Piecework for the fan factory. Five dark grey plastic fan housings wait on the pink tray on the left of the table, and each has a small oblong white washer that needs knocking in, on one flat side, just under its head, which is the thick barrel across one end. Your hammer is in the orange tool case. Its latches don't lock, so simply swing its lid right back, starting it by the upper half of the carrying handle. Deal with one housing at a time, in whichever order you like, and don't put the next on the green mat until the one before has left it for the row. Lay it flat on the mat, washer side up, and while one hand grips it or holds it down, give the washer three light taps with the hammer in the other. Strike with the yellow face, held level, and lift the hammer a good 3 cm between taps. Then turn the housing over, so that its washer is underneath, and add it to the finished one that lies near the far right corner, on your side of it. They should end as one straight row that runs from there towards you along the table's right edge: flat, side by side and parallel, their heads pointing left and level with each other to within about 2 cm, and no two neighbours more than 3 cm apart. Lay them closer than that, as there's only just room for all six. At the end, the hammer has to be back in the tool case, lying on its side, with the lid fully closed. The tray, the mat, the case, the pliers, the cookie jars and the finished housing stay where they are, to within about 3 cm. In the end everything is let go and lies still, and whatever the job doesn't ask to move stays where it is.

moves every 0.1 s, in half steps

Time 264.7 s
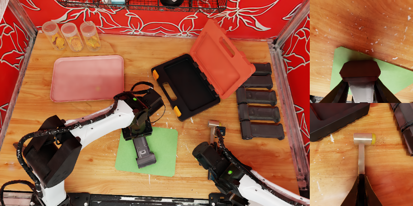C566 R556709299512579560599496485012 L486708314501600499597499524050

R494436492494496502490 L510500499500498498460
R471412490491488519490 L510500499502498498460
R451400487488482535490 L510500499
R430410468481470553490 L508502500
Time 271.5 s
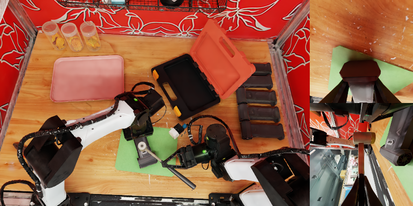C566 R510681279404509472505599513012 L487708314501600500597499525050

R504480496490502495490 L498506498
R504556496486502493490 L498506498
R504618494477502487490 L498506498
R507632488477502487490 L498506498
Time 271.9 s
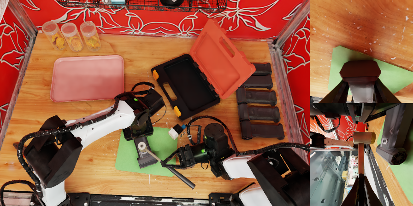C566 R509686280405510472509599505012 L487708314501600500597499525050

R507538488494500496490 L498506498
R504458494500500502490 L498506498
R506448494494504496490 L498506498
R506462492492502496490 L498506498
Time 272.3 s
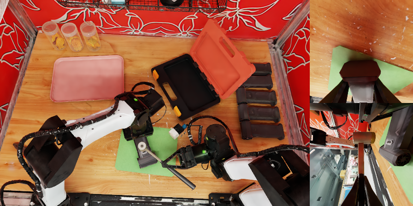C566 R510684279404509472506599511012 L487708314501600500597499525050

R510486491481504489490 L498506498
R514490491479508485490 L498506498
R522472495491512486490 L498506498
R526468499501516486490 L498506498
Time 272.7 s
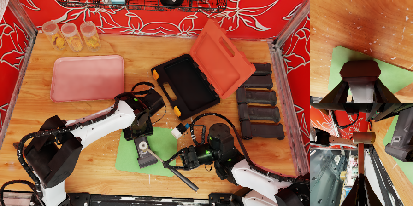C566 R511677278404511475508599511012 L487708314501600500597499525050

R534480506505522482490 L498506498
R541496510507526478490 L498506498
R547512521513532473490 L498506498
R554520531520534469490 L498506498
